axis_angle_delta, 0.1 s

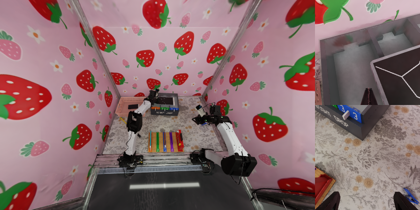R 288 -277 205, 56 32 -77, 49 -87 0, 77. L 573 74 153, 70 -31 -64, -40 -92 -1, 0. Camera -119 87 893, 63 -2 -77, -3 -100 0

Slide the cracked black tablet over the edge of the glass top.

right position: 0.0 0.0 0.0; rotation: 0.12 0.99 0.02 0.1; gripper: 7.8
left position: -0.8 -2.6 -0.5; rotation: 0.06 0.15 -0.99 2.6
